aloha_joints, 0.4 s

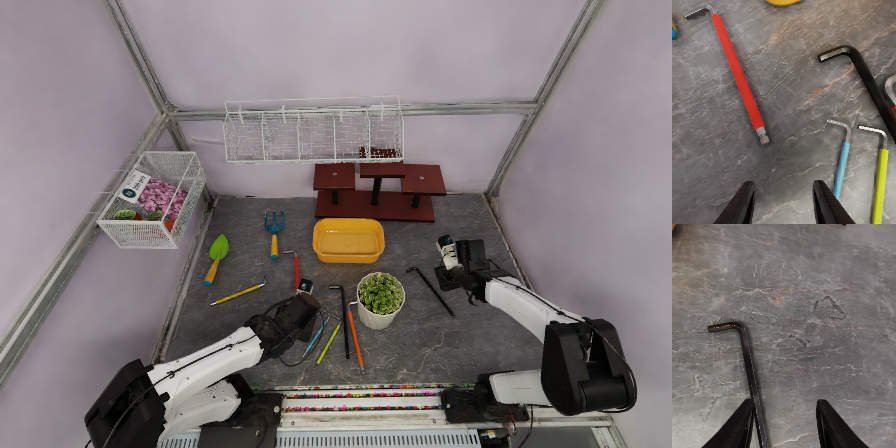R joints 5 80 42 -17 2 -11, 341 -273 85, 57 3 -82, 23 -97 12, 45. L joints -46 62 29 -26 -22 -21, 217 163 77, 58 -10 -81, -30 -95 -11, 44. Camera -109 59 884, 63 0 -78, -1 -100 -1
[-0.806, 1.080, 0.503, -0.455, -0.379, -0.372, 0.48, 0.094, 1.391, 0.731, -0.300, 0.031, -0.192, 0.49]

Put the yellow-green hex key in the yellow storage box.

[-0.986, 1.165, 0.578, -0.571, -0.309, -0.495, 0.47, 0.103, 1.467, 0.807, -0.436, -0.084, -0.286, 0.50]
